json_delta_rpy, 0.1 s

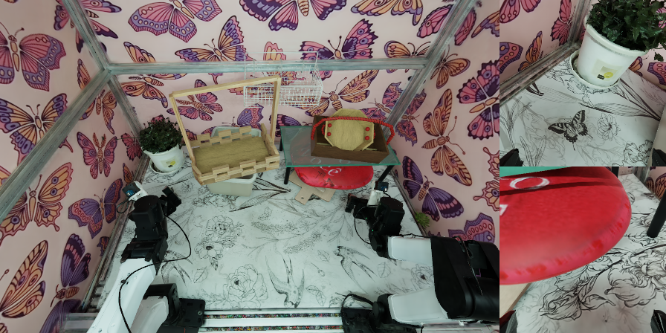R 379 -336 78, 90 -9 -44, -13 -99 -6, 90. L 292 390 171, 83 41 -38, 53 -79 31, 91. Camera -76 55 800, 63 4 -77, 5 -100 -1

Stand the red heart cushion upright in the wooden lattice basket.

{"right": {"position": {"x": 1.0, "y": -1.0, "z": 0.2}, "rotation": {"roll": 3.3, "pitch": -0.3, "yaw": -0.9}}, "left": {"position": {"x": -1.0, "y": -3.9, "z": 1.5}, "rotation": {"roll": 0.5, "pitch": -0.4, "yaw": -2.2}}}
